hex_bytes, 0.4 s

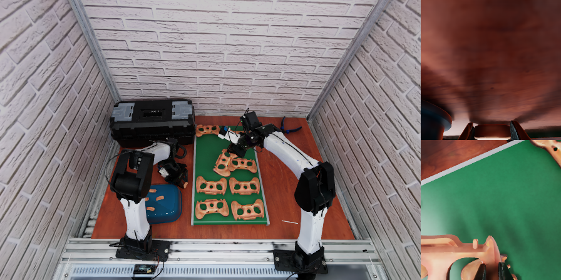R 120 752 515, -50 84 23, 41 -1 91, 12. L -93 884 404, 39 90 -21, 44 2 90, 29. Camera 900, 3 80 60, 100 -4 0

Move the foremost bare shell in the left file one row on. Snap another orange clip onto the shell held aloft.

800800800800800800FFF6D97EE58C80D83181EFFF
